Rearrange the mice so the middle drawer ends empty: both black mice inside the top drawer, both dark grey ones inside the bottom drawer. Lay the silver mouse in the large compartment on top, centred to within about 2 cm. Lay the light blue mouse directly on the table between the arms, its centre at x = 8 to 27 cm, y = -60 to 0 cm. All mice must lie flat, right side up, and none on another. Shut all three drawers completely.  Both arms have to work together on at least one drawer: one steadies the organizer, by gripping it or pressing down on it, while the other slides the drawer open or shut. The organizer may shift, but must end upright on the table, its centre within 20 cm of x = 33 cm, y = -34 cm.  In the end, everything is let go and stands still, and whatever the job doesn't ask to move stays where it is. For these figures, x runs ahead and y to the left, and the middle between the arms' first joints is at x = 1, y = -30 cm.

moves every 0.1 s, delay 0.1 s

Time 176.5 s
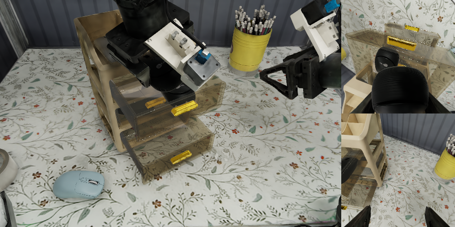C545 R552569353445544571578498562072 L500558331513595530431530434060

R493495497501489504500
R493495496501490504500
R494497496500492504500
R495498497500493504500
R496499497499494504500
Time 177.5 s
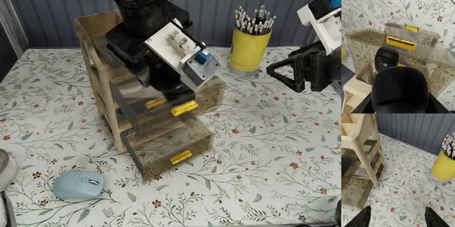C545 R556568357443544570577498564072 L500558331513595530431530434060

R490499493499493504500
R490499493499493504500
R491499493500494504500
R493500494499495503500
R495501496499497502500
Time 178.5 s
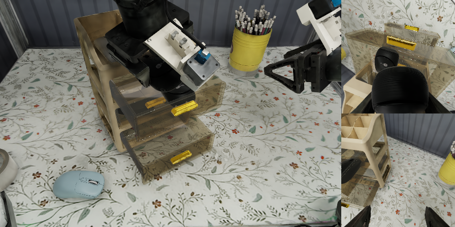C545 R553567355437542566573501569072 L500558331513595530431530434060

R501503500
R500502500
R501502500
R501503500
R501502500
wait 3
L500503500496504496490
L499505500491508492490
L498510498485513489490
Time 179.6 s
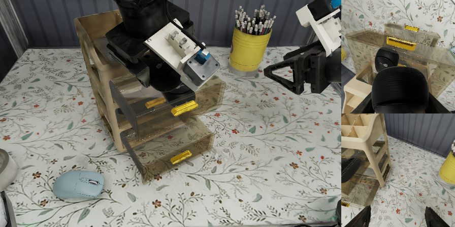C545 R553568355437542565573502569072 L500558331514595529430530435060

L495512497482515487490
L496509493481517485490
L498506490481519484490
L496510491484513492490
L493517493487507502490
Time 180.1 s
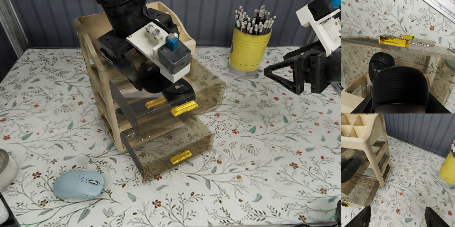C545 R553568355437542566573502569072 L497562334526596509426526438060

L489528496491502514490
L485534499494498520490
L484531501500496523490
L485526500505496525490
L490524497506495524490
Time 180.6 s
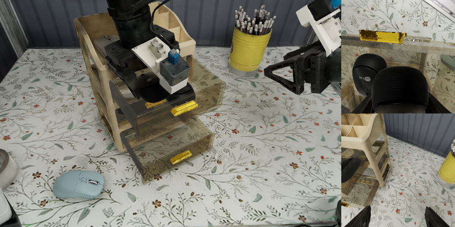C545 R554568355438542566573501568072 L496571336515599503421514440060

L492524497506495522490
L493523496504495518490
L493522495502496514490
L493522495498497511490
L493522495496498509490
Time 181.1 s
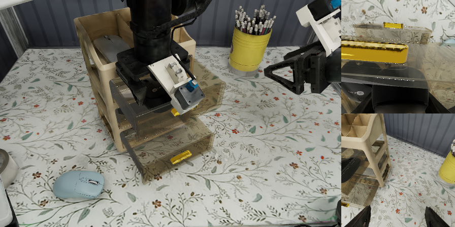C545 R554568355438542566573501568072 L497575335497599514421506439060

L493522495495498508490
L493522495494498508490
L493522495494498507490
L493522495494499507490
L493522495494499507514
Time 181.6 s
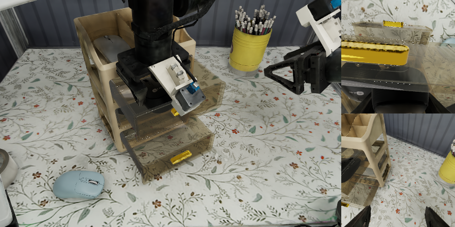C545 R554568355438542566573501568072 L497575335496599515421506439060

L493522495494499507509
L493522494494499507505
L494522494494499507500
L494522494494499507500
L494522494493499507500
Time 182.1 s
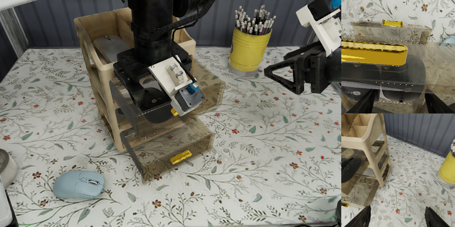C545 R554568355438542566573501568072 L497575335496599515421506439068

L494522494493499507500
R499505496498507499500 L494522494493499507500
R499510492496515499500 L494522494494499507500
R489506483499518499500 L495509494497498504500
R482498479503521500500 L495497493499498502500
R489494487503519501500 L495495493500498501500
R491494492503520503500 L496487492502497497500
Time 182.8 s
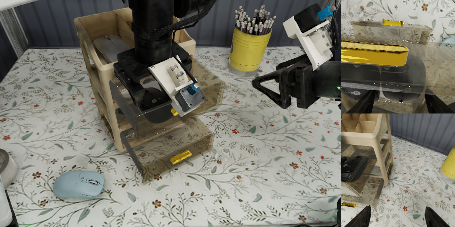C545 R545569346443543570577499564072 L497575335495599516421506439068

R492498496502521503500 L496479492505496492500
R481496489504516503500 L496472492507496489500
R479490489506515506500 L493467490508494486500
R480487492507516508500 L491470488506493486500
R477486491507515510500 L490475488504493486500
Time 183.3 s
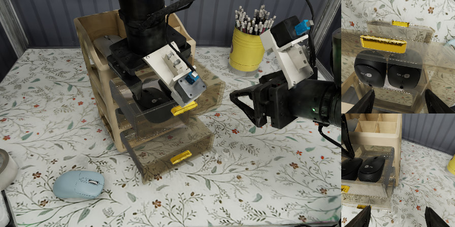C545 R535570337448542574581498558072 L497567333505597524425519437068

R484486495506514510500 L493483490502494489500
R483487495506513510500 L485488484499494490500
R479489492506511510500 L476492478497493490500
R470490486506508510500 L468493472495492490500
R478489491505507510500 L475493478496493491500
